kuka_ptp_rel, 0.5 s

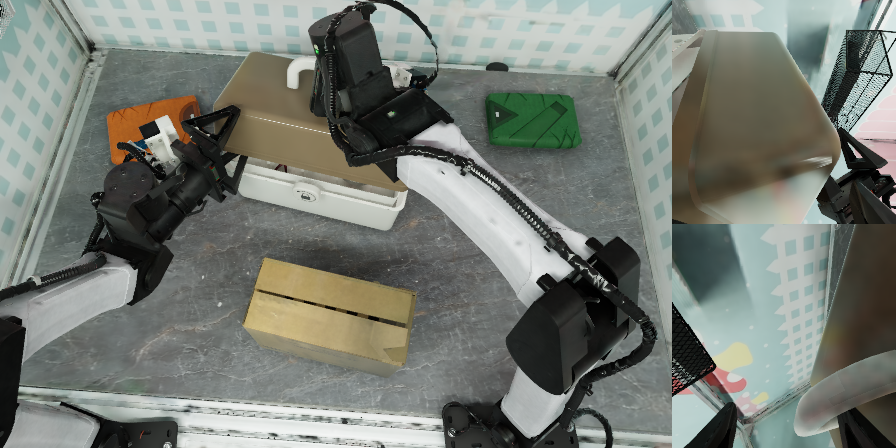R joints 34 107 99 -21 19 116, 495 -50 287, 87 16 -47, -49 18 -85, 63. L joints -22 93 40 52 16 -91, 418 92 220, 80 -61 -3, 4 0 100, 90. Camera 19 -34 807, 39 -2 -92, -4 -100 1

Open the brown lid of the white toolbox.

R: PTP_REL {A1 -0.04, A2 0.02, A3 0.37, A4 -0.42, A5 -0.06, A6 0.02}
R: GRIP(63.9)
L: PTP_REL {A1 -0.05, A2 0.03, A3 0.02, A4 -0.12, A5 0.00, A6 0.27}
L: GRIP(90.7)
